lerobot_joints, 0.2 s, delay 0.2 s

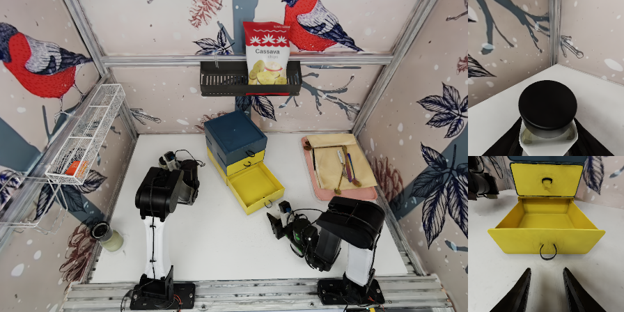R joints 48 110 9 81 19 5, 272 -87 40, 83 44 -34, 47 -88 1, 49. L joints -9 125 53 53 -55 -11, 482 364 72, 66 72 -19, 72 -69 -7, 47. Camera -133 85 883, 64 -2 -77, -2 -100 1
{"right_j1.pos": 47.7, "right_j2.pos": 110.5, "right_j3.pos": 9.0, "right_j4.pos": 81.3, "right_j5.pos": 19.0, "right_j6.pos": 5.5, "right_grip.pos": 51, "left_j1.pos": -8.7, "left_j2.pos": 124.7, "left_j3.pos": 53.3, "left_j4.pos": 53.4, "left_j5.pos": -54.9, "left_j6.pos": -11.2, "left_grip.pos": 49}

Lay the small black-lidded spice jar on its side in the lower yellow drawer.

{"right_j1.pos": 47.7, "right_j2.pos": 110.5, "right_j3.pos": 9.0, "right_j4.pos": 81.3, "right_j5.pos": 19.0, "right_j6.pos": 5.5, "right_grip.pos": 52, "left_j1.pos": -14.1, "left_j2.pos": 104.6, "left_j3.pos": 43.7, "left_j4.pos": 36.4, "left_j5.pos": -49.1, "left_j6.pos": -6.3, "left_grip.pos": 3}
